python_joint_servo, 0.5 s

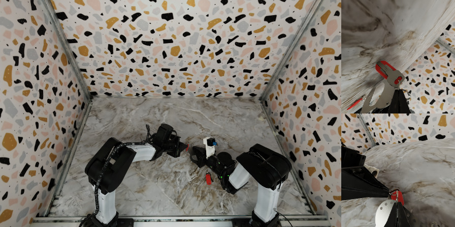R joints 32 112 20 81 -7 17, 333 -71 64, 76 62 -20, 55 -78 -30, 2. L joints -35 109 55 14 26 -107, 350 -24 63, 33 -76 -56, 73 -18 66, 2. Camera -115 75 875, 64 -2 -77, -1 -100 2
right.servo_j([0.556, 1.959, 0.349, 1.405, -0.120, 0.297])
right.gripper.move(0.002)
left.servo_j([-0.610, 1.898, 0.968, 0.246, 0.457, -1.865])
left.gripper.move(0.002)

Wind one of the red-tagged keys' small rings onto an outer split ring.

right.servo_j([0.565, 1.945, 0.360, 1.360, -0.101, 0.247])
right.gripper.move(0.000)
left.servo_j([-0.632, 1.866, 0.932, 0.292, 0.449, -1.889])
left.gripper.move(0.000)
